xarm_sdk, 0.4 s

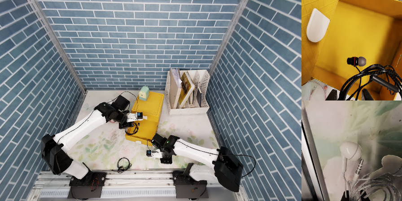R 104 -155 51, -1 5 -100, 100 -6 -1, 14. L 272 51 200, 20 -41 -89, -98 -10 -17, 29. Camera -117 -51 891, 64 -2 -77, -1 -100 2
right.set_servo_cartesian([104.1, -155.2, 50.6, -179.4, -2.7, 86.6])
right.set_gripper_position(131)
left.set_servo_cartesian([272.2, 51.4, 200.1, -169.2, -24.7, -89.0])
left.set_gripper_position(273)

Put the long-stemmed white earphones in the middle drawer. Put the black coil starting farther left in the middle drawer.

right.set_servo_cartesian([104.2, -155.1, 50.9, -179.4, -2.8, 86.6])
right.set_gripper_position(0)
left.set_servo_cartesian([282.4, 5.8, 191.8, -163.2, -22.2, -92.9])
left.set_gripper_position(0)
